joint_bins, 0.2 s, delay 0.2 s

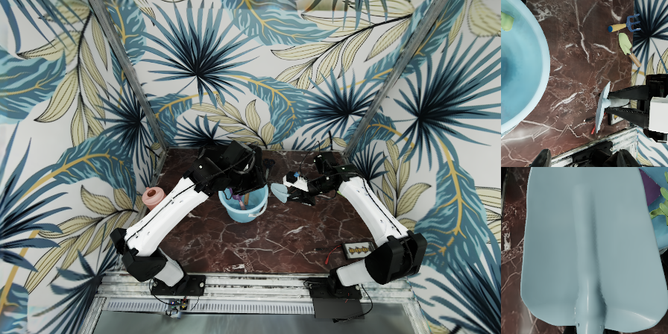R joints 15 86 83 -69 -43 -64, 274 -116 240, 3 72 -70, 100 -7 -3, 18. L joints -46 89 109 -66 8 -56, 262 9 344, 37 -57 -74, 0 -79 61, 48. Camera -97 47 886, 62 -1 -78, 1 -100 3

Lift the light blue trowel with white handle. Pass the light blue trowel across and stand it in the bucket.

128 127 127 128 129 128 0 125 129 108 158 129 136 129
